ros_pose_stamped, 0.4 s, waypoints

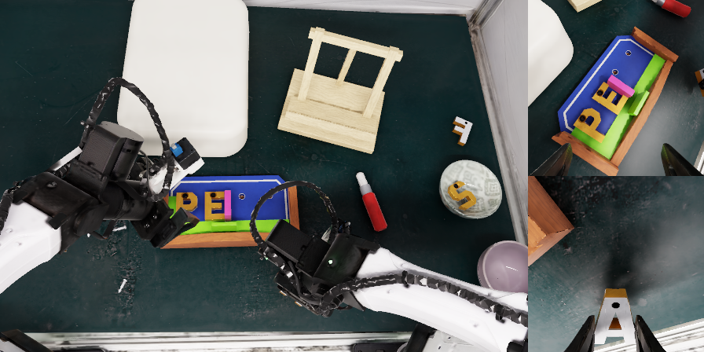R 127 -115 43, 6 10 -99, -55 -82 -11, 36. L 250 87 129, 23 -57 -79, -82 -55 16, 81. Camera -5 5 860, 38 -7 -92, -3 -100 7
right_pose: {position: {x: 0.1273, y: -0.1147, z: 0.0427}, orientation: {x: -0.955, y: 0.291, z: -0.016, w: 0.055}}
right_gripper: {position: 0.0359}
left_pose: {position: {x: 0.2502, y: 0.0866, z: 0.1292}, orientation: {x: 0.845, y: -0.425, z: 0.244, w: 0.215}}
left_gripper: {position: 0.0812}

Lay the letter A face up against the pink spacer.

right_pose: {position: {x: 0.1405, y: -0.1055, z: 0.0895}, orientation: {x: -0.947, y: 0.239, z: -0.013, w: 0.213}}
right_gripper: {position: 0.0000}
left_pose: {position: {x: 0.2400, y: 0.0736, z: 0.1601}, orientation: {x: 0.721, y: -0.478, z: 0.370, w: 0.339}}
left_gripper: {position: 0.0824}
